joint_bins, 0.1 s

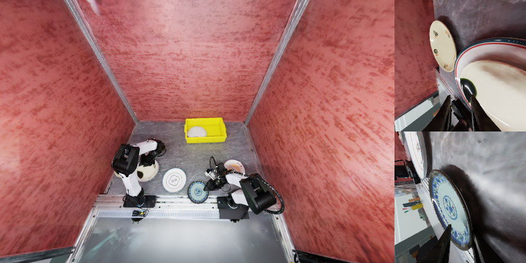R joints 23 75 14 -24 -50 7, 79 -135 22, -25 72 -65, 21 -61 -76, 28. L joints -16 108 63 -77 -36 -42, 227 343 76, -24 69 -68, 15 -67 -73, 32. Camera -129 -65 924, 63 0 -78, 1 -100 1

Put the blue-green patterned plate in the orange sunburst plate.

128 128 128 127 128 127 63 141 131 135 128 128 131 91
